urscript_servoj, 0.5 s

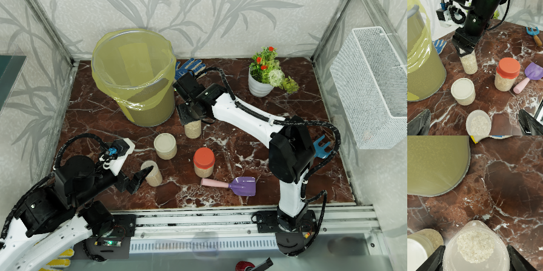R joints 45 111 95 -47 9 22, 356 9 138, 43 19 -88, 35 -94 -3, 66. L joints -46 20 38 -43 -4 3, 147 159 240, 66 -62 -42, -71 -70 -7, 94. Camera -127 -12 887, 46 -2 -89, -3 -100 1
servoj([0.7934, 1.9403, 1.6568, -0.8244, 0.1644, 0.3849]) # right
rq_move(74) # right
servoj([-0.7987, 0.3409, 0.6575, -0.7450, -0.0619, 0.0475]) # left
rq_move(0) # left

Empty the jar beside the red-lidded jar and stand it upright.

servoj([0.8232, 1.7438, 1.6695, -0.8795, -0.0224, 0.3648]) # right
rq_move(185) # right
servoj([-0.9017, 0.3697, 0.6777, -0.7066, -0.1148, 0.0482]) # left
